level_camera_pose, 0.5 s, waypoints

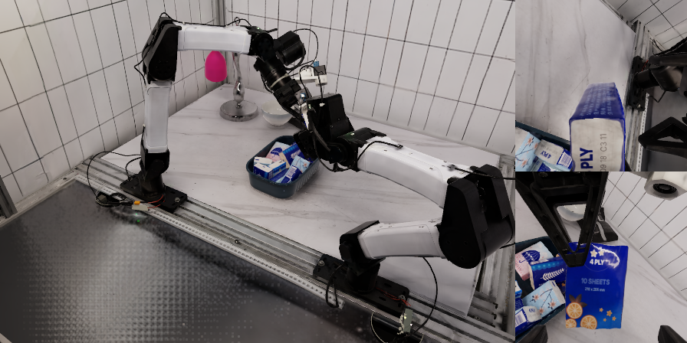R 159 486 833, 7 34 94, 87 -49 12, 75. L 124 492 906, 55 60 -58, -19 -59 -79, 20. Camera 718, 0 59 81, 100 -1 0
R540622458507534594587451512075 L531623476555560442481441421020

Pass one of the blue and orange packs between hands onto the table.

R540622458507534594587452512076 L531621476557557440478441422008
